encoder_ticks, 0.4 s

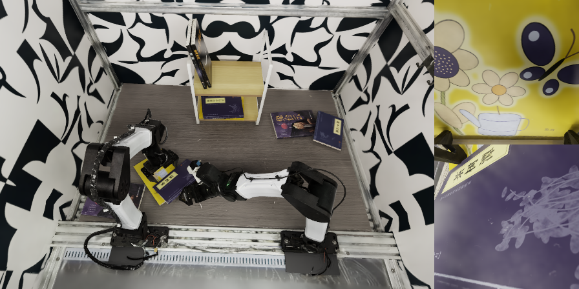R joints 67 109 58 2 -14 43, 153 136 39, 4 68 -73, 48 -65 -59, 86. L joints -4 98 58 -55 11 -51, 245 248 26, -16 -17 -97, 73 -69 0, 90. Camera -125 38 904, 50 0 -86, 3 -100 2
2806,3294,2713,2073,1887,2536,86,2003,3169,2703,1417,2171,1468,90

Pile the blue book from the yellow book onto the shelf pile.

2866,3277,2685,2223,2152,2957,71,1986,3193,2680,1405,2192,1455,90
